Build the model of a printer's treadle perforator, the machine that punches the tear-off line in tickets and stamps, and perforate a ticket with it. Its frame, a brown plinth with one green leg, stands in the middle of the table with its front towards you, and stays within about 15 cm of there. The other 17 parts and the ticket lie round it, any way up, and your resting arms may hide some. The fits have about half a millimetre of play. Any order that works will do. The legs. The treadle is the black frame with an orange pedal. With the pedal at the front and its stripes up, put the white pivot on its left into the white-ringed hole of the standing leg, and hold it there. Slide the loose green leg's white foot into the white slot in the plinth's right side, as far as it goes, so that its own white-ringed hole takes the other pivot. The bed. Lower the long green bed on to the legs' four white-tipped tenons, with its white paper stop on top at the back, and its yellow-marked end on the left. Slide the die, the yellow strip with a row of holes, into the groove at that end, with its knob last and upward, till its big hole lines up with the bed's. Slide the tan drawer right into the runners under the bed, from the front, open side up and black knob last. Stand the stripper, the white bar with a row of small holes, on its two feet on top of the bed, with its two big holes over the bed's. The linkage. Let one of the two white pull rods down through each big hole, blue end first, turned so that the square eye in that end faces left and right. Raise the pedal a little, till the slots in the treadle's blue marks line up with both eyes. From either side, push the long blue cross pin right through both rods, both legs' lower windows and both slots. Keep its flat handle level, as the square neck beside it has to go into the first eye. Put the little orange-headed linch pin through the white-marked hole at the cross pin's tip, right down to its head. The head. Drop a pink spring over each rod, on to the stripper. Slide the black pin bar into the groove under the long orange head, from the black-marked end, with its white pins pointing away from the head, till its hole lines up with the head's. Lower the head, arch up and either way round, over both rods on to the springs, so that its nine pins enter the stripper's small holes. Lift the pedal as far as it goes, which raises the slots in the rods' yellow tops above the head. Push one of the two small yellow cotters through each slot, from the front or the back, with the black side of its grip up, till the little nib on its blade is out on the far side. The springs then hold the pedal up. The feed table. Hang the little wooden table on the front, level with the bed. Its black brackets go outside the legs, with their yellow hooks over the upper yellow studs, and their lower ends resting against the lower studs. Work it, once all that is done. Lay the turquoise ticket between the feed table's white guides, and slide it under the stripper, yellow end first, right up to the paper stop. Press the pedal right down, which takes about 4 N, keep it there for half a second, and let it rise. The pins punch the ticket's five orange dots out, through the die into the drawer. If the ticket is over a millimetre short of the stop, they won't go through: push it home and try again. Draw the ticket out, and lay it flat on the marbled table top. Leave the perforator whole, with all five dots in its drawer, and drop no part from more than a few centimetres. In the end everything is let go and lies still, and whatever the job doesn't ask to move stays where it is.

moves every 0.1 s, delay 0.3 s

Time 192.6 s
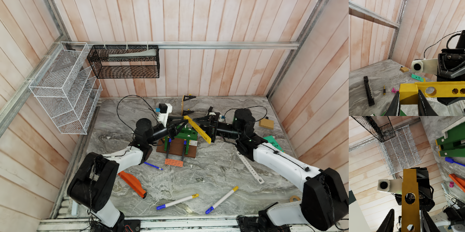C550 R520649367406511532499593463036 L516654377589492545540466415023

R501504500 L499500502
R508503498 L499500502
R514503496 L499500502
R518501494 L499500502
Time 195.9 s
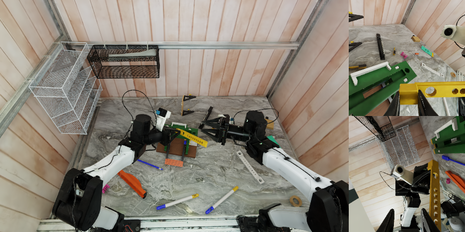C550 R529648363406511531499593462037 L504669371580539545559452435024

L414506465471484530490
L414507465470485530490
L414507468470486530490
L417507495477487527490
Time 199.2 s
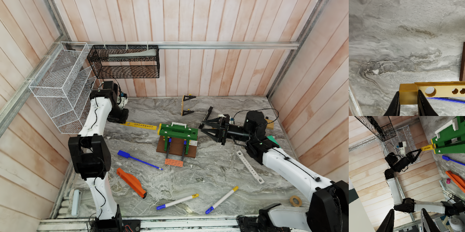C550 R529648363406511531498593463037 L437684395504597525598500482024

L500498500
L500498500
L500498500
L500498501
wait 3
L502500500
L504500499
L506500498
L507500498
L506500499
L504501500
L502502500
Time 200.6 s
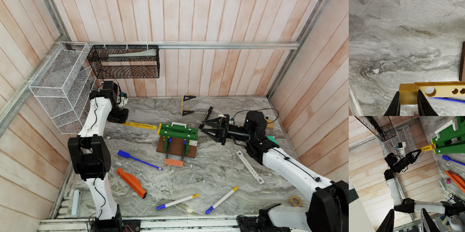C550 R529648363406511531498593463037 L438683394504597525598501483024

L502502500
L502502500
L502502500
hold
hold
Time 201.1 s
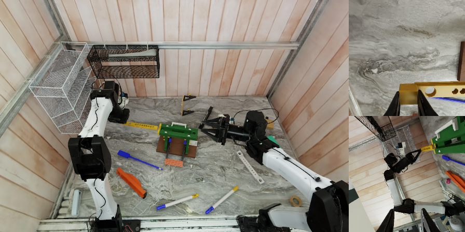C550 R529648363406511531498593463037 L439683394504597525598501483024

L500499502
L500499502
hold
hold
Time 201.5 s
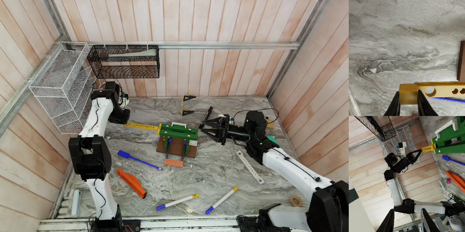C550 R529648363406511531498593463037 L439683394504597525598500483024

hold
L501499500
L502499500
L503499500
L503499500
L503499500
L503499500
L504499499
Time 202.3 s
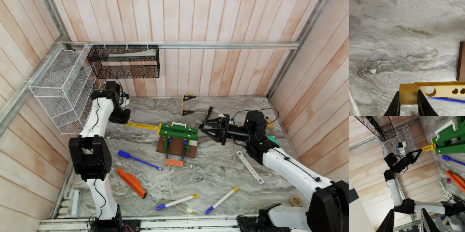C550 R529648363406511531498593463037 L440683394504597525598501482024

L505499499
L506500498
L507501498
L505501498
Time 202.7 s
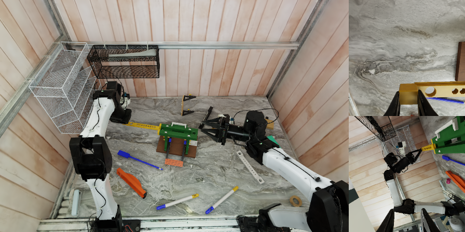C550 R529648363406511531498593463037 L441683394504597525598501482024

L503501499
hold
hold
hold
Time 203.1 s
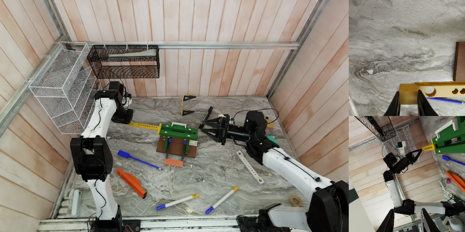C550 R529648363406511531498593463037 L443683394504597526598501482024

L506501498
L513501497
L521501496
L525500496
L526501495
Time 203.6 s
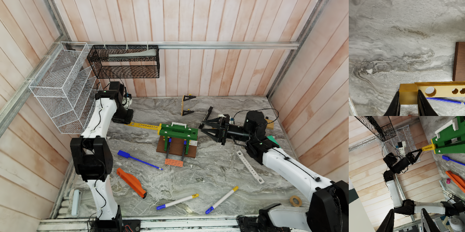C550 R529648363406511531498593463037 L444683393504597526598501483023

L526501495
L526501494
L527501494
L533503494
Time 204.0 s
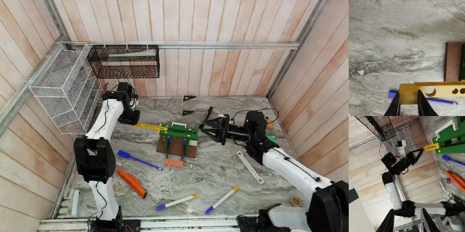C550 R529648363406511531498593463037 L452683392504596526598501482023

L541505494498501497490
L549507493498501496490
L556508493497502494490
L561509492497503492490
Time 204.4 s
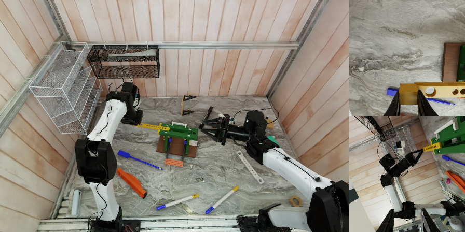C550 R529648363406511531498593463037 L454681391499596527599506485023

L557509493497503492490
L540509496497502493490
L532509497496502494490
L530509497496502495490
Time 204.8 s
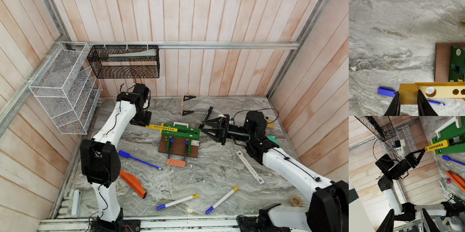C550 R529648363406511531498593463037 L465681389498596528599507485024

L532509497497502495490
L533509498497503495490
L526508499497502496490
L522508499496502496490
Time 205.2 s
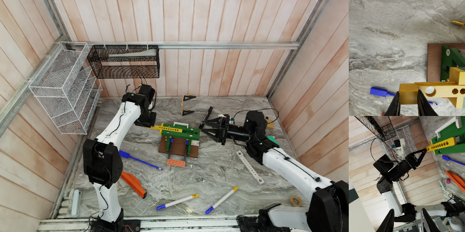C550 R529648363406511531498593463037 L470681388499596528599505485023

L519507500496502497490
L518506500496502497490
L516506500497502497490
L513506500497502497490
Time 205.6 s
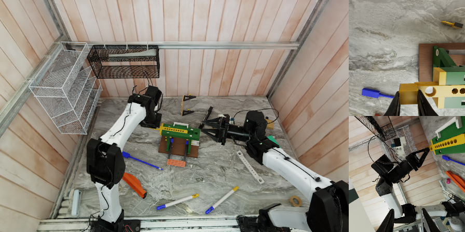C550 R529648363406511531498593463037 L475681387501596528599504485024

L510506500497502497490
L510506501497502497490
L510506501497502497490
L510506501497502497490
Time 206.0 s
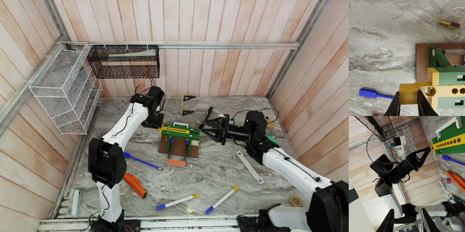C550 R529648363406511531498593463037 L478682387501596528599504484024

L509505501497501497490
L506504500498501498490
L504503501
L502501501
L502501501
L502500501
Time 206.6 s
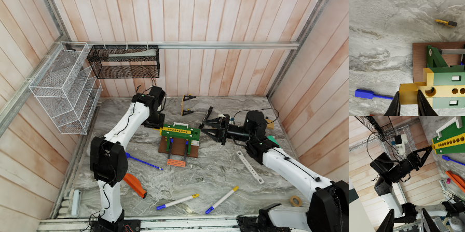C550 R529648363406511531498593463037 L479683386503597526599501484023

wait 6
L501501500
L501501499501499499490
hold
hold
L502501499
L502501500
L502501500
L501501500
hold
L501501499
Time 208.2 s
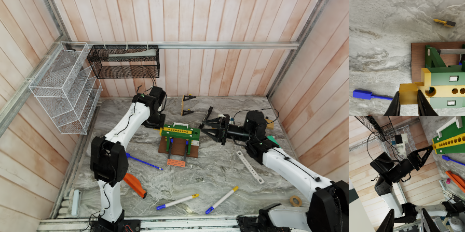C550 R529648363406511531498593463037 L480683386504597525599500484024

L501501499
L501500499
L503500499
L505500499
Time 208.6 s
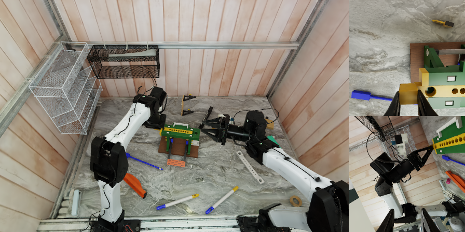C550 R529648363406511531498593463037 L481683386504596526599500484023

L503500499
L502500499
hold
hold
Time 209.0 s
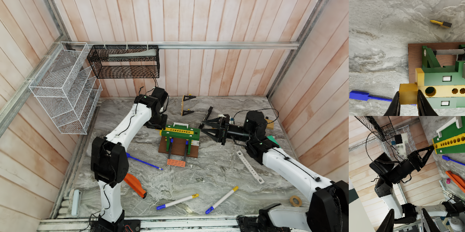C550 R529648363406511531498593463037 L482683386504596527599500484023

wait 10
R508520505507503488500 L502500500499500500514
R515541511514506476500 L502500500499500500514
R529557518517509465500 L501500498499500501512
R538564521517511458500 L495502497498499502500
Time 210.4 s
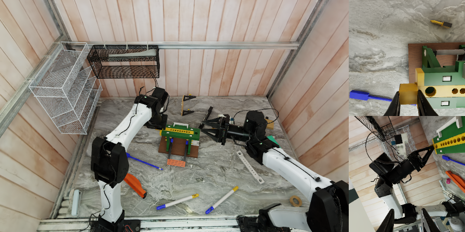C550 R530648363406511531499593463037 L482683386504596527599500484024

R548564518516508454500 L494493495
R552560513514504452500 L494484493
R557553504512498451500 L494477492
R558550496509493451500 L494473491499500501500
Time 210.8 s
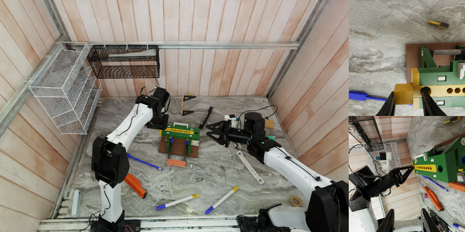C550 R538663368416533542524594475037 L484683386505596527599500484037

R559546486505488451505 L494482491
R559543478501484451505 L488494491497499504500
R558539470497479453500 L480501492496497506500
R558535464494476455500 L479501494496497506500
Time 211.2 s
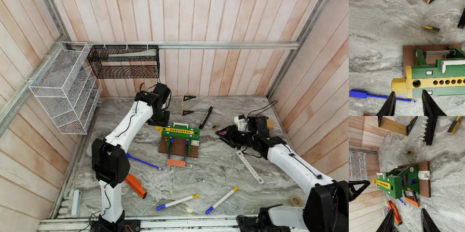C550 R554678371438561549563576485038 L487676386508595529598497482037

R556531458490472458500 L479501495497497506500
R554528454487469461500 L480500495497497506500
R550522460488468465500 L483500496498498505500
R547518465489468468500 L485499498499498504500
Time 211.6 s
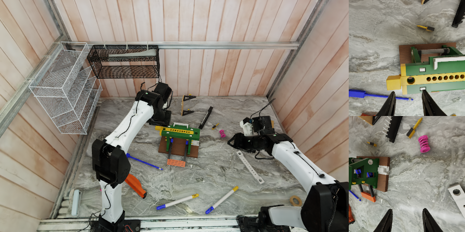C550 R571689365462583541591542499041 L488675384509596528598496481037

R541517467487471474506 L488498501500498503500
R537517466485474479506 L493498501
R531520463482483484500 L498498500
R527522460480491487500
